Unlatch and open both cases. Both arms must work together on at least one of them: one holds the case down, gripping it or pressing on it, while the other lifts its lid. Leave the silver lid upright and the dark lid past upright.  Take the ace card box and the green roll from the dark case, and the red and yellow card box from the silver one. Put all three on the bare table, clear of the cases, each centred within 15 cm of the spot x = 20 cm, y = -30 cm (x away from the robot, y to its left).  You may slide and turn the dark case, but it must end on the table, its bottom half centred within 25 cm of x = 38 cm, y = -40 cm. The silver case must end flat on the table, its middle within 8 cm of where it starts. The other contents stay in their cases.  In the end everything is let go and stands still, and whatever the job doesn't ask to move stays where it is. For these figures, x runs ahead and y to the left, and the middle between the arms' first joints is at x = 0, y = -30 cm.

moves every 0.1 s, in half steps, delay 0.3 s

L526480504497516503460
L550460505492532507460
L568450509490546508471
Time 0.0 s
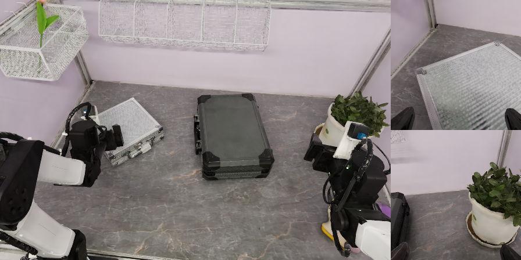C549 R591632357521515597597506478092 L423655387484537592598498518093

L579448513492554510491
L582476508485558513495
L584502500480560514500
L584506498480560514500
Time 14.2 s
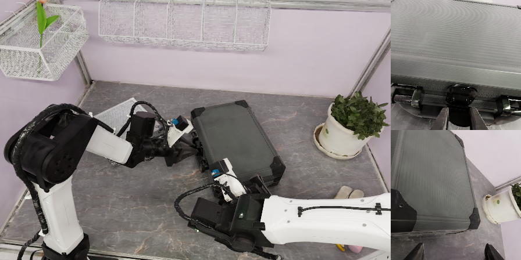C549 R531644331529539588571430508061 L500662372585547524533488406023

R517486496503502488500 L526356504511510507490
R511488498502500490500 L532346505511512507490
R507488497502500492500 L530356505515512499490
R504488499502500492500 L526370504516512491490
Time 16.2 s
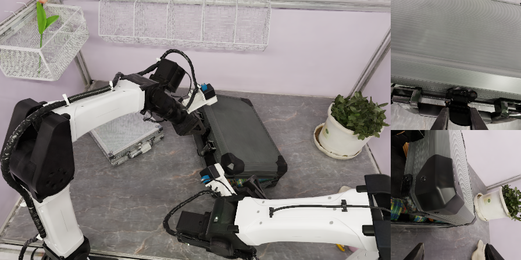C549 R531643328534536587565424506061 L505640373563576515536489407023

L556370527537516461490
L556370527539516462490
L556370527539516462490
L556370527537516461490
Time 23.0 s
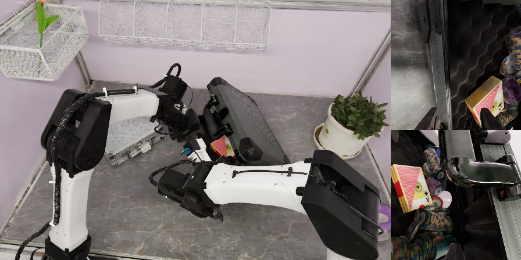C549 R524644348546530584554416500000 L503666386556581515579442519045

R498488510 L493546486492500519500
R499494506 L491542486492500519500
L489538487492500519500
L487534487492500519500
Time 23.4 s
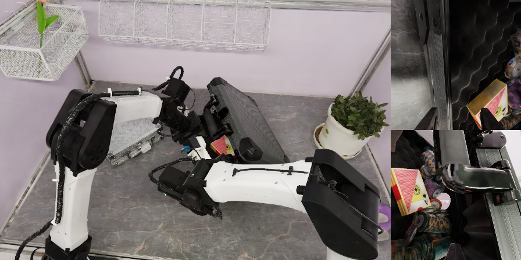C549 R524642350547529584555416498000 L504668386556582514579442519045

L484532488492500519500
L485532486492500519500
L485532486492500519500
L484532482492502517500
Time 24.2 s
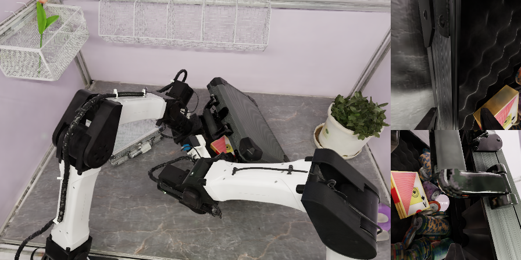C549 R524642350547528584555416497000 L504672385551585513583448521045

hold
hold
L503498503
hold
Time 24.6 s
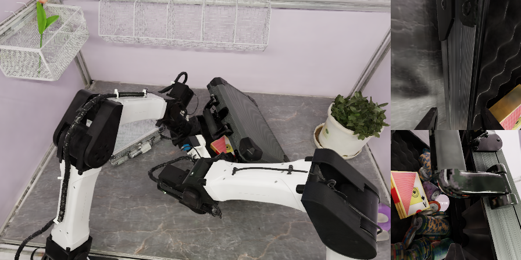C549 R524642350547528584555416497000 L503673384548587511584450521045

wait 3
L502498500500500498460
L502498500500500498460
L502498500500500498475
L502498500500498498485
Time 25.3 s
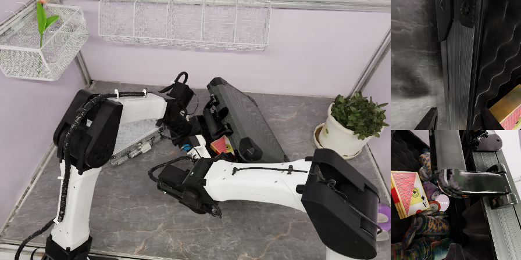C549 R524642350547528584555416497000 L503673384549587511584450521025

L502498500501498496485
L502498500501498496485
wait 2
R516482503500500502500
R533464507499500506500
R553444510497504514500
R563428510495504521500
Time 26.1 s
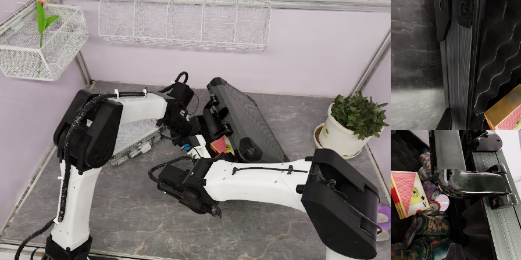C549 R524642350547528584555416497000 L503673384548587511585451520016

R546446506494502519500
R561440510496506518500
R579428513497512522500
R579428513500512520500
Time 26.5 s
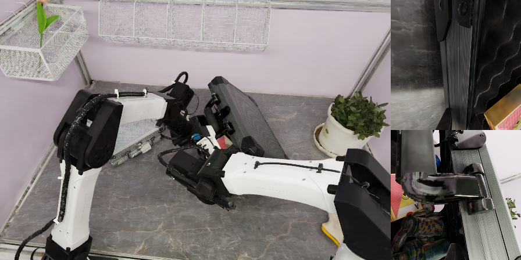C549 R529637352544537582564424500000 L503673384548587511585451521016

R591424514499514524500
R595430513496514526500
R584440510497512522500
R592444512496514526500
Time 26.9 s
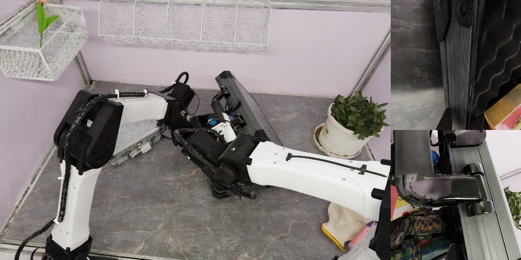C549 R536631354542547578575434500000 L503673384548587511584451522016

R593452513493512529500
R580458510494510525500
R584464508495508530500
R582470508492504535500
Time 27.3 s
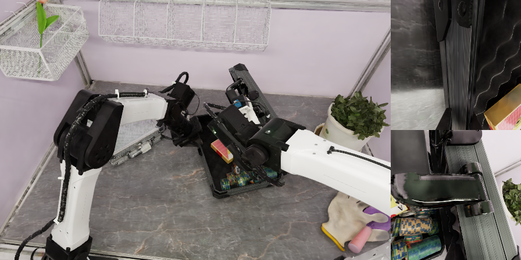C549 R547626356537557573584446499000 L503673384548587511584451522016

R590474510492502543500
R596480511492500545500
R580488508492496545500
R560492507495492542500
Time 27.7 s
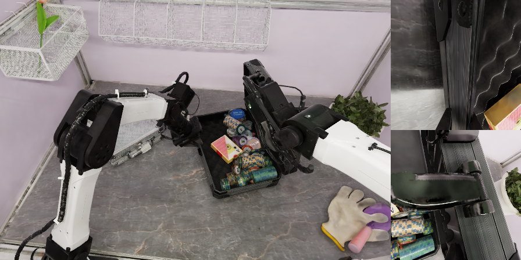C549 R560623359529567568593463496000 L503673384548587511584451522016

R541492507498490536500
R518488504501490525500
R511488505503490521500
R511488505504492519500
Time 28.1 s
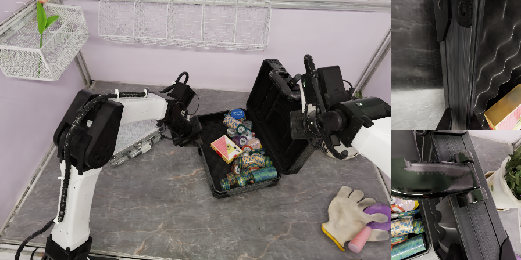C549 R574623361516576563598484494000 L503673384548587511584451522016

R517488506504494517500
R517488506505496515500
R517490506503496513500
R517490508504496511500
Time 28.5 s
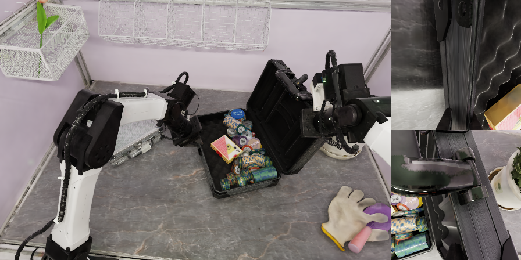C549 R576624361507579561600494496000 L503673384548587511584451522016

R519492508504498511500
R519492508504498509500
R513490507505498507500
R507488508505498503500
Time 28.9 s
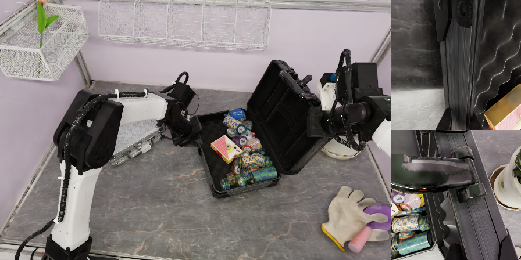C549 R578625362501580561600501497000 L503673384548587511584451522016

R505488507506498501500
R505488507506498499500
R503488507506498499500
R503488507506498499500
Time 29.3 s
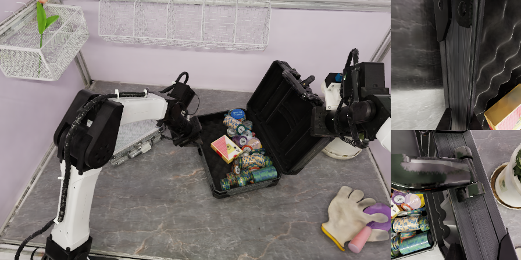C549 R579625362499580560600504496000 L503673384548587511584451522016

R503488507
R503488507
R503488507
R503488507
R503490505
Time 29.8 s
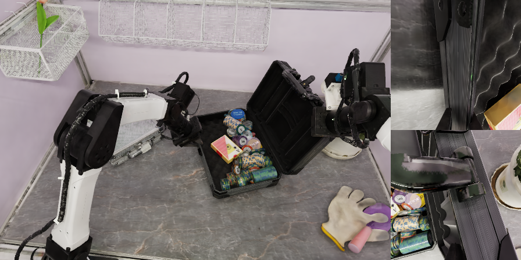C549 R579625362498580560600504497000 L503673384548587511584451522016

R501492504
R502492502
R500494502
R500496500
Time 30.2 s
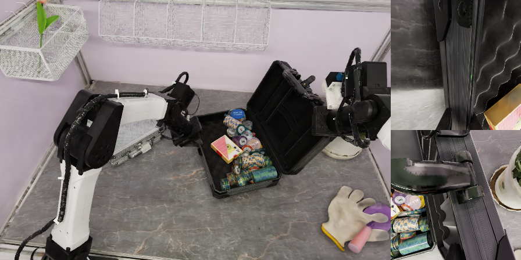C549 R580624362498579561600504497000 L503673384548587511584451522016

hold
hold
hold
hold
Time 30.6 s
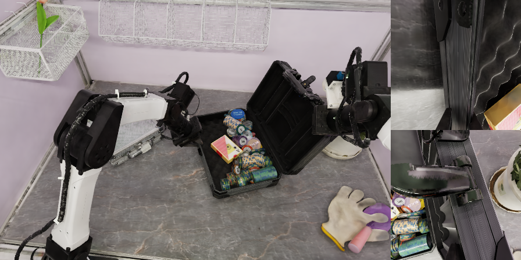C549 R580623363499578562600504497000 L503673384548587511584451522016

R497502497
R497502497
R498502498
R498502498
R498502498
hold
R472490490499498496540 L502500498500502498525
R447476482500496492540 L502500498500502498525
R432464475501498486540 L500500498500502498521
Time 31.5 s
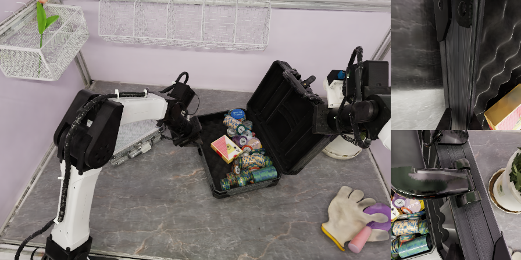C549 R580623363499578563600504497000 L503673384548587511584451522016

R454472477501504488540 L495502495
R449500482492498490533 L478478489497498505500
R441524489484494490515 L464452488500496510500
R431536495480488489500 L454434488499494512500
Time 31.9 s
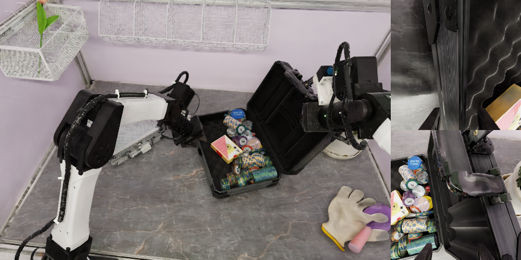C549 R571617362500575566600498502064 L504673385550586512583448520039

R425556506475480490500 L445418490506486520500
R436572512471478492500 L441414491508480526500
R444572514473478494500 L443426491508478528500
R437574517471474493500 L445436490507474532500
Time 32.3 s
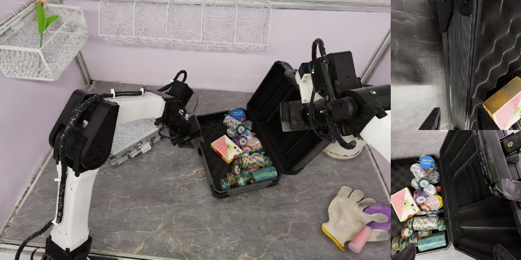C549 R561618362500578563599493509079 L501668382547587511585452523039

R429572515470468495500 L445442490509472535500
R428568513472468498500 L451446489509472533500
R426574510470466497500 L445448488511472533500
R425578508468464497500 L439450490513470534500
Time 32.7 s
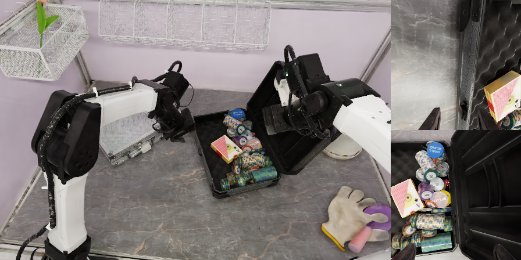C549 R554627367499584554598490518079 L494660381534592517588462529039

R427572506470464497500 L436452492511470533500
R425578504468464497500 L429460488513468534500
R426580502468464497500 L421466485513468536500
R428576500467466499500 L424470483513470534500
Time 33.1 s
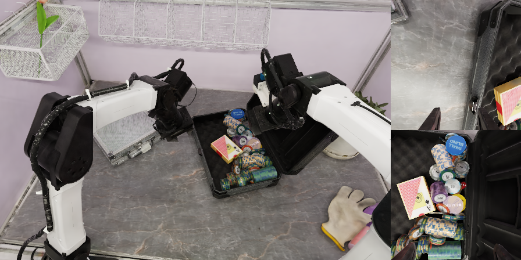C549 R545635372494589545594491532079 L488656379520595524589472537039

R429580498466464498500 L415480477511470535500
R431576495466466497500 L413486477509472535500
R434572492468466497500 L415488475509474535500
R447564480470472497500 L430484482508478528500
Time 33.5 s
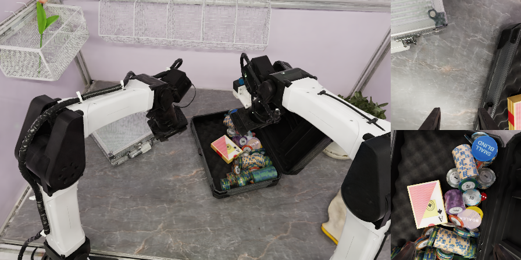C549 R537644377490593535589493545079 L480654377504595529587482547039

R466550470474480498500 L438482486510480527500
R479536467478486499500 L441482487509482525500
R483528466482490500500 L444484485509482523500
R482528469484492500500 L448482484507484522500
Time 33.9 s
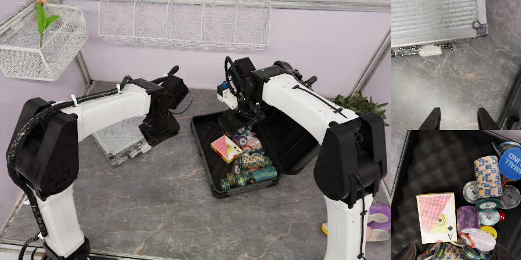C549 R530650380488596526583495555079 L472655374491595531584491554039

R484532470484492500500 L454480488508486520500
R484532470484492500500 L456480488506488518500
R486530472484494500500 L457480488506488518500
R490526479488496499500 L456480486506488518500
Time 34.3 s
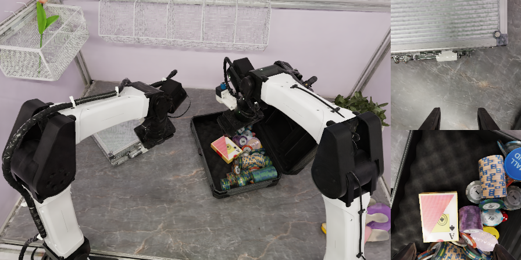C549 R530650380487596525583496556079 L467655373483593531581495559039

R497516487492498498500 L459480489506490518500
R501504494 L463480490505492515500
L471478492505492513500
L475478492506494511500
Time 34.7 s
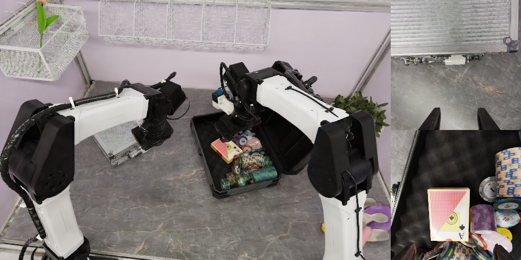C549 R528653376487597518581500559079 L464656372478592532579498561039

L475478492504494511500
L475478492504494511500
L479482493502496509500
L486488497503498505500
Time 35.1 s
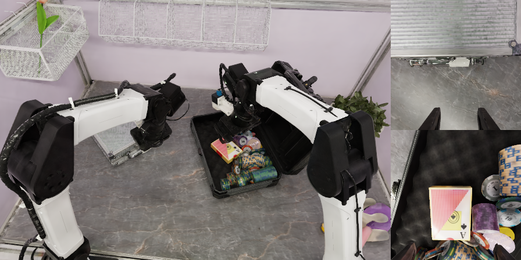C549 R528653376487598518581500559079 L463655372476592532578499562039

L494494499
hold
hold
hold
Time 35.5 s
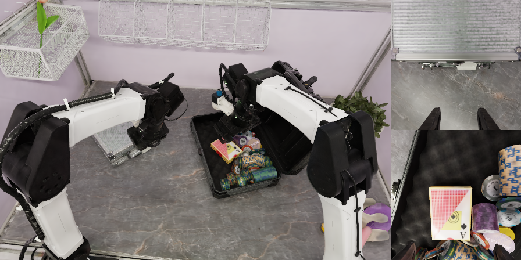C549 R528653376487598518581500559079 L461653371473590533577500564039

hold
hold
hold
hold
hold
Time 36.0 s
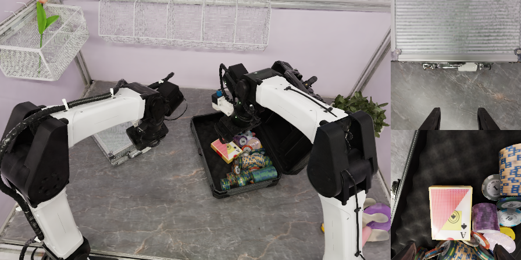C549 R528654376487598518581500559079 L460653371472590533577500564039

R493524505493500494500 L494528507488500491500
R484552507484500488500 L487558511477502483500
R473566519481498485500 L482574516472502477500
R469568520483498486500 L484582517470504479500
R474550517486498489500 L497572514474508480500
R486524509491500494500 L508552510481510484500
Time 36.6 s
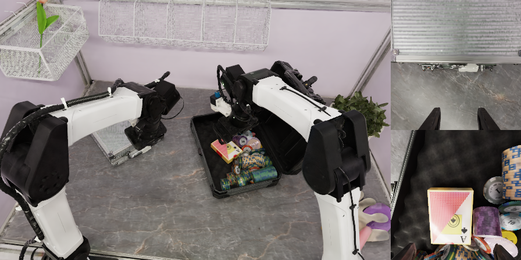C549 R526659378490599513580500560079 L457657372476593528576500566039

R492516508495502495500 L505538513489508487500
R495516505493502494500 L500530516492508492500
R494522507493502494500 L494528519493506494500
R495522503493502494500 L496526518495504495500
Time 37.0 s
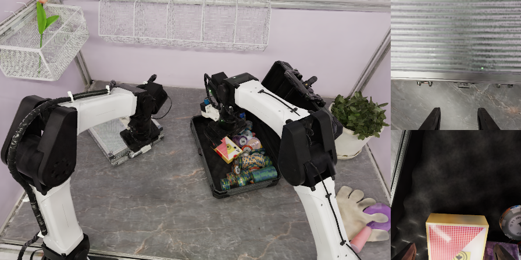C549 R522666381493599508579501562079 L455664374483597519576501565039

R496520499493502494500 L496522518495504495500
R496514501497502497500 L498518520497504495500
R492512507 L496520520497504497500
R492516507 L497520522
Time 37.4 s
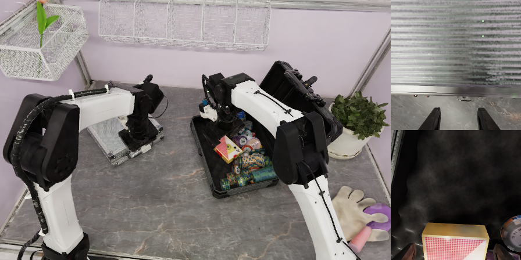C549 R521669382495600505579501562079 L454666376484597518577500564039

R492518508498502498500 L499516524
R493514505 L502512521
R496510501 L504508519
R498504500 L507508516
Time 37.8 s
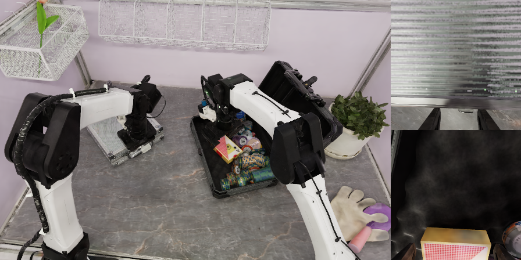C549 R520670383495600505579501562079 L452668377484597517577502564039

L507508516
L507508516
R498504500 L505506513
R498506500 L500502510
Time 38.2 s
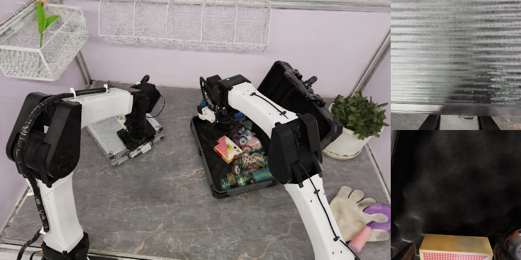C549 R520671383495600505578501562079 L452668378484597517577501564039

R498506498 L498500508
L498498508
L498498508
L497500505
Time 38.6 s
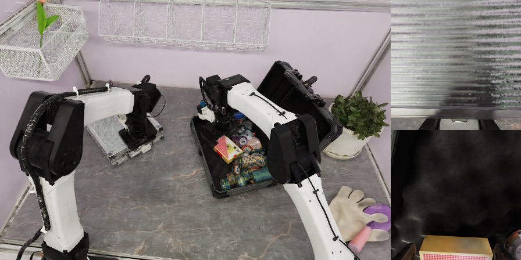C549 R520671383496600505579500561079 L453669378486598516578501563039

L497500503
hold
hold
hold
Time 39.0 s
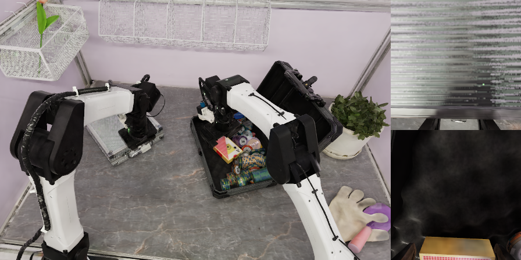C549 R520672383496600504579500561079 L453669379486598516578501563039

R500498500500500500475 L498500500500500502466
R500498500500500500475 L496500499500500502466
R500498500500500500486 L498500500500500500484
R500498500500500500491 L498500500500500500485
R500498500500500500491 L498500500500500500485
R500498500500500500491
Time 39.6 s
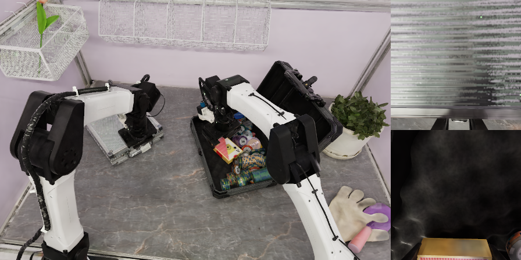C549 R520672383496600505579500561064 L453669379486598516578501563022

hold
hold
hold
hold
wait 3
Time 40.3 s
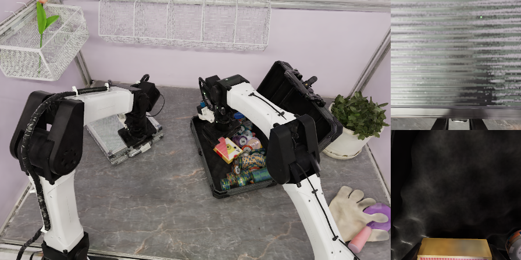C549 R520671383496600505579500561064 L452669379486598516578501562022

L499498506511500507490
L497496514522498513490
L495492521531498519490
L496490526536498520490
L497488522542500524490
L498488516547504527490
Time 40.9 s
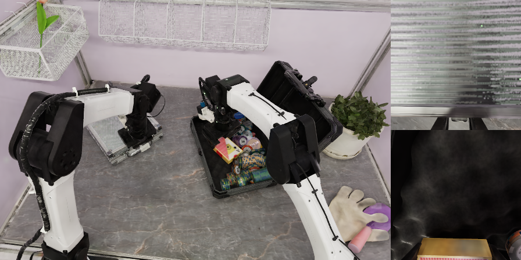C549 R520671383496600505579500561064 L452669380482596522578501562022

L502486511549506527490
L504484509550508525490
L505482507550510523490
L507480506552512522490
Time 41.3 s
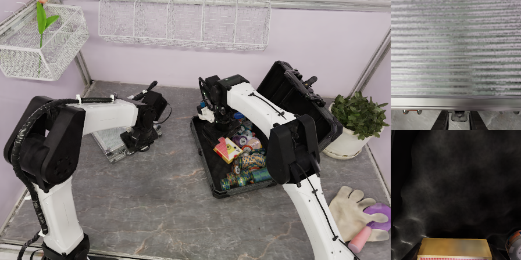C549 R520671383496600505579500561064 L450670380469586540580501560022

L509476506553512520490
L508474508555510518490
L512470509556508516490
L514466509558508517490
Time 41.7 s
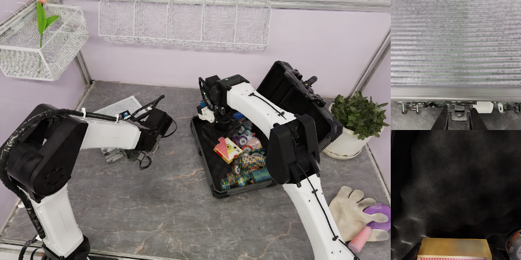C549 R520671383496600505579500561064 L448671379459570559583501556022

L518466510556506515490
L522468511558504515490
L524468513556502515490
L524470511553502512490
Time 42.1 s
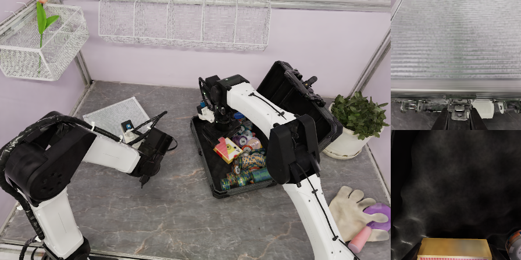C549 R520671383496600505579500561064 L447671377454550574585501552022

L520488502538504513490
L516506493524506513490
L511522486506506511490
L504536480487508513490
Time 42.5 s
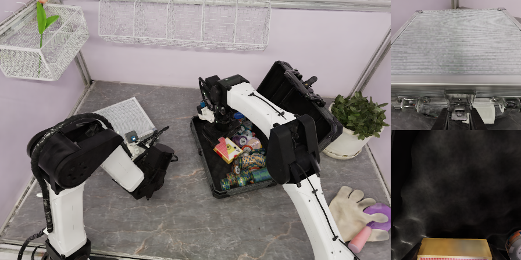C549 R520671383496600505579500561064 L447672377450528582585501552022

R496478507510504508490 L503522478474510508490
R493454515521506515490 L502506474464510506490
R486426489523508517490 L499482475456510503490
R479402467525512518490 L498460479453510500490
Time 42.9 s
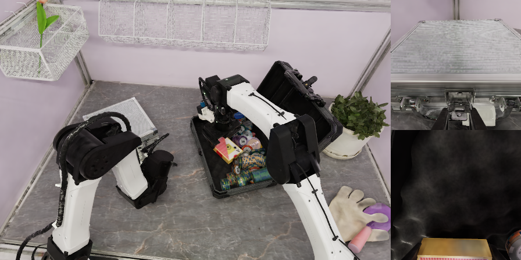C549 R520672383496600505579500561064 L447672377448522583585501553022

R470398442519512515490 L499454487451512499490
R466406423514512511490 L498454489449512499490
R472430424507512508490 L500464490451512499490
R475458427503514505490 L499460496453512498490
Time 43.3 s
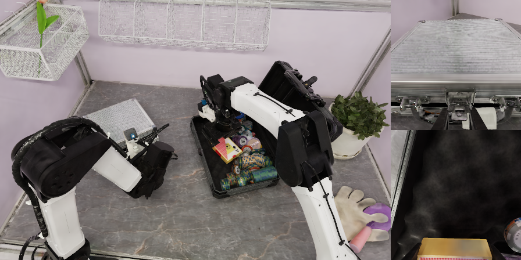C549 R517664380491599514581499558064 L447664376451535580586502552022

R478474432503516503490 L496452499454512496490
R479480430504516501490 L495440505457512492490
R473476428503514503490 L489430512459510491490
R469472429505514503490 L486430515461510489490
